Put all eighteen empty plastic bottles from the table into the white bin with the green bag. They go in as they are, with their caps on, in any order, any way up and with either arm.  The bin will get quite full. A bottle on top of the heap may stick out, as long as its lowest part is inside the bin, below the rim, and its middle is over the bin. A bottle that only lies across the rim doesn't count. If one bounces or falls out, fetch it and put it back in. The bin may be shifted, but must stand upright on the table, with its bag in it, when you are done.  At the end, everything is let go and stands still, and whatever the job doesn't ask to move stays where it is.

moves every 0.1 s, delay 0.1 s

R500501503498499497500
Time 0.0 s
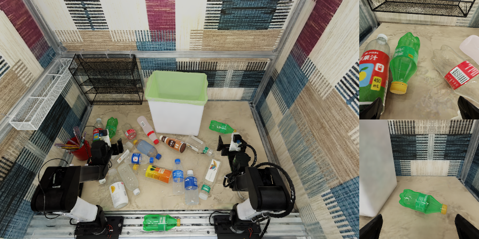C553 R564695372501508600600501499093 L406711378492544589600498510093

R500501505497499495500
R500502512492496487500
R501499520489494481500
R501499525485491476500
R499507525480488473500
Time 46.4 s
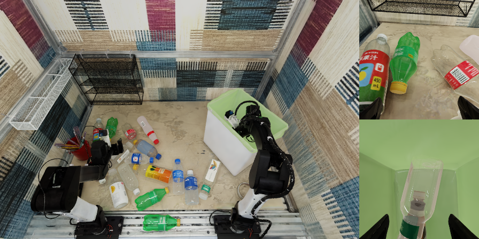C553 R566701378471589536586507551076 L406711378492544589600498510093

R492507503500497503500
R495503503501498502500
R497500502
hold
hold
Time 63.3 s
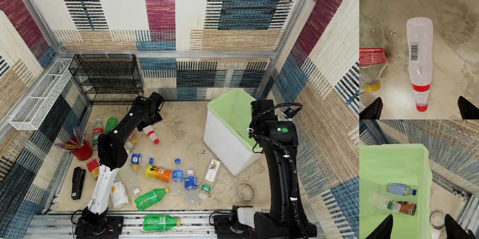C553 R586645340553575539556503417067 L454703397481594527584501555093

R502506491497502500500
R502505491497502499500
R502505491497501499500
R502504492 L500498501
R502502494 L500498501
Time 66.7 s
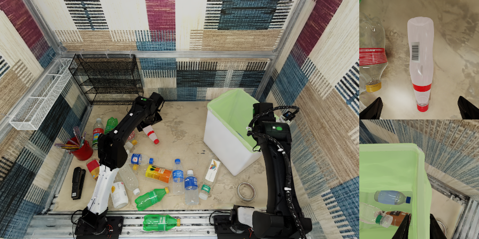C553 R594655343560574532551496414010 L454702397480594527584502555093

R498497502502499501490
R499499500500499500492
R498499500500499500492
R498499500500499500492
R498499500
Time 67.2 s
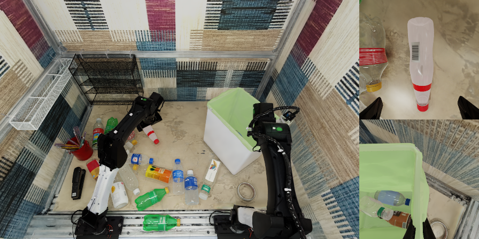C553 R593655344559574533551498414008 L454703397480594527584502555093

hold
hold
hold
hold
hold
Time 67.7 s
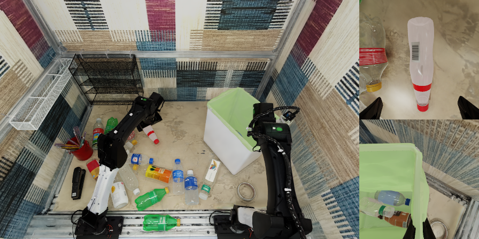C553 R593655344559574533551498414008 L454703397480594527584502555093

L498509504
L497517507500499500500
L493533514500498500500
L491544520
L488554523
L485561524
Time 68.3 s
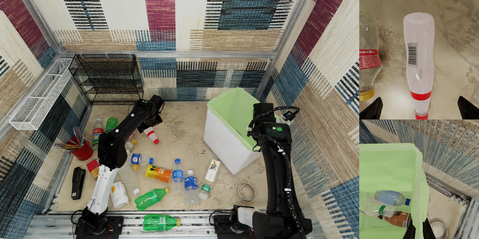C553 R593655344559574533551498414008 L453710400481594528583501555093

L488558520
L492551515
L497537510498500500481
L498528507498500500481
R500496500 L497526505497499500466
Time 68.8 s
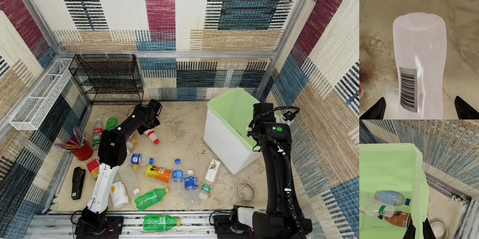C553 R593655344559574533551498414008 L450721404480594529583500556075

R500493500 L496526503497499500476
R501493503500498500492 L496523502496499501466
R501494507500497500492 L497520501497499500478
R502495517500492500492 L496512500496499501487
R501495525501488500492 L496504501496499501487
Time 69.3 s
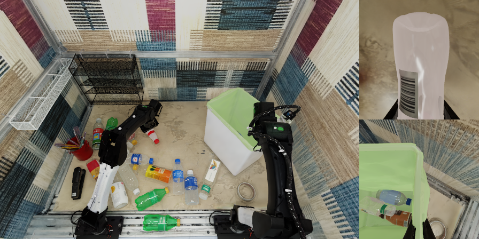C553 R593653344558574534553498415008 L450722405481594529583500556044

R499496537501481500492 L496481499497500500487
R494497547501475500492 L496461497498501500490
R487498556501470501492 L492444486499505499490
R480500560501467501492 L490431477501508498490
R471501561501466502492 L487422473505514496490
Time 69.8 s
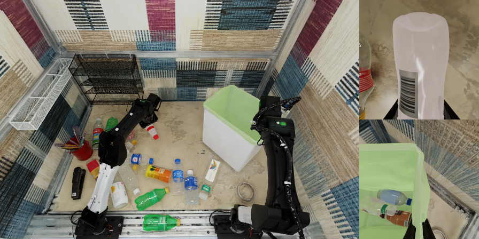C553 R594652356551573545570496428008 L450707404482593532585498553044

R465502559501466502492 L486413475510519494490
R456501556501466502492 L486415487516525493490
R448502554501466502492 L488422499520529493490
R440502549501467502492 L491430509523533495490
R435503545501468502492 L495434515525536497490
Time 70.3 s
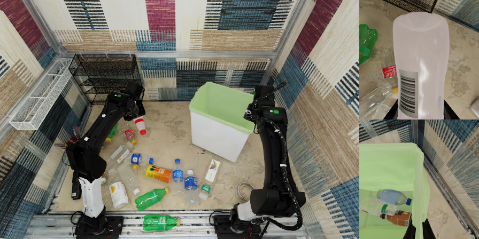C553 R582652375533574559589496455008 L442671395500586552595484527044

R431503539501471502493 L498434516528537499490
R429503534500473502492 L499430515531538500490
R427503527500476502492 L500427513533538502490
R427504522500479502493 L500424512536538503490
R427505514500482503493 L501424511538537505490
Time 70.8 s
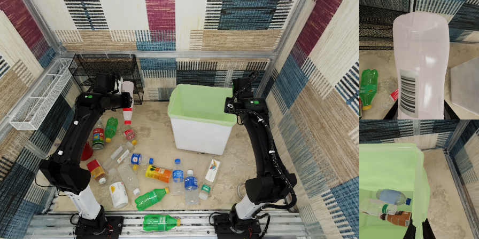C553 R557651386515574566598496483008 L437647398524566572597483483044

R427505510499484503493 L502425510539536507490
R432505506499487503492 L503431509537532508490
R437505504499490503492 L505436507535528508490
R448508502499494503492 L507444505530522506490
R457510502499496502492 L507451503525517504490
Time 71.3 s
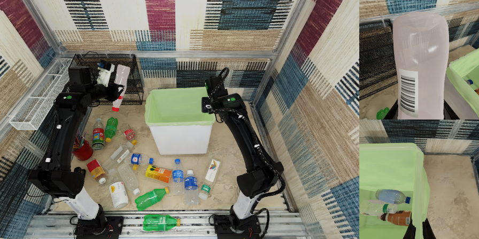C553 R532652388502574568600496501008 L434629400544542579587501451044

R470511503499498502493 L507462502519512502490
R478510504 L505469501515509501490
R486510505 L504474501512506500490
R490511506 L503477501510505500490
R492511506 L502478501509504499490
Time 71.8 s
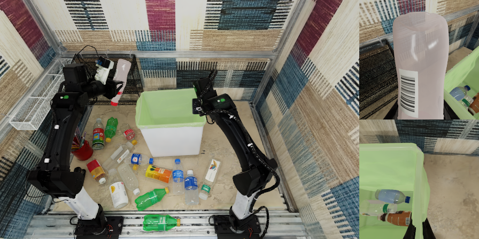C553 R525652387501574567600497502008 L435625401549536579583508445043

R492512506 L502478501509504499490
R492511506499499501540 L501480501508503499490
R492510506499499501540 L501486501506502499490
R492510506499499501531 L501493501503501500490
R492510507
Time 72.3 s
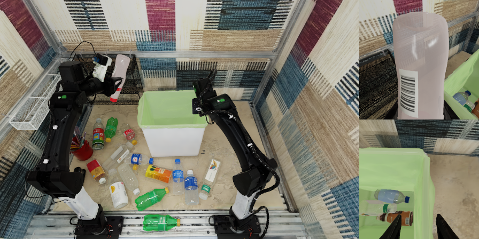C553 R525652387501574568600496503047 L436619401553529580581512443043

R492510507
R492510507 L499503501
R492510507 L499504501
R493509507 L500504501
R494506505 L500504501
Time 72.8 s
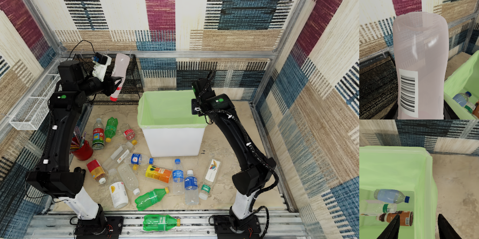C553 R525654388502574567600495503049 L436618401553528580581512442043

R496503503 L499504501
R497501501 L499504501
R498501500 L500504501
L500504501
L499504501
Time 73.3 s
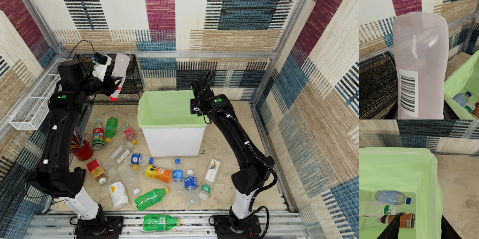C553 R523655389500574567600497503049 L436618401553528580581512442043

L499504501
L499503501
L500503501
L500503501
L500503501
L500502501
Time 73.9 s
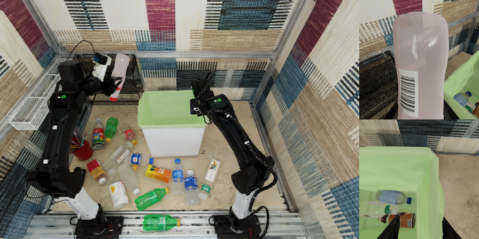C553 R523655389500574567600498503049 L436618401552529580581512443043

L500502501
L500502501
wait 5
R503495493500501503500 L508501500499502499490
R506491487499502505500 L516500498499503499490
R513480469497504512500 L538498495497507498490
R519466453496505519500 L557495491497510497490
R524461433494507524500 L576493487497513497490
R527462422492508526500 L581494484496514497490
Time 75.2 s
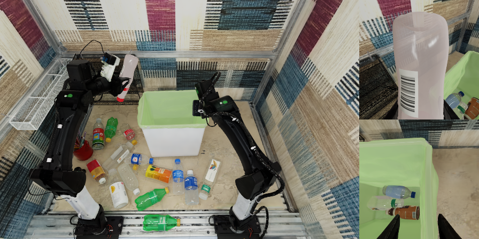C553 R528646375490575566599516498049 L455618397562530572573510432043

R521482418487507524500 L580498481497516500490
R514500420484507520500 L578504479498518503490
R509527428479508513500 L570519477500523509490
R507542434476509508500 L564529476502527513490
R506559442474512501500 L550540477496531509490
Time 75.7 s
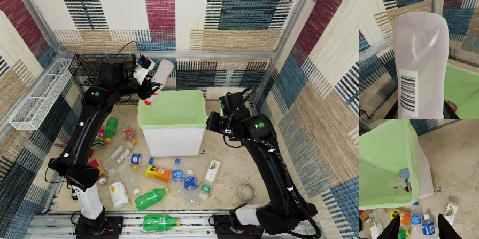C553 R533646349480580557593534485049 L484620389577534554553513416043

R506568447473513495500 L541544477489534502490
R509575454474515490516 L531553484478526498490
R513576460476517486516 L527558490469518497490
R515575466479516485522 L522565498469504504490
R515573470482515484514 L519569504472494512490
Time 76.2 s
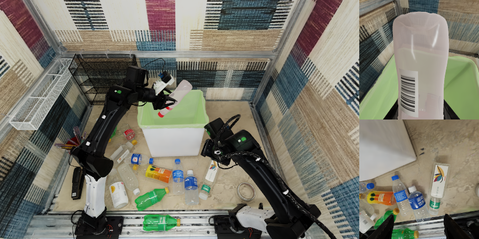C553 R534677330495597526592515463070 L496643388586546522529493404043

R513564479488513487522 L512574503479488521490
R510556487493510490515 L509576504486486527490
R506539497497507494508 L501577501493489530490
R504527502500504496500 L494575503498493532490
R501512505502502497500 L489570502503502529490
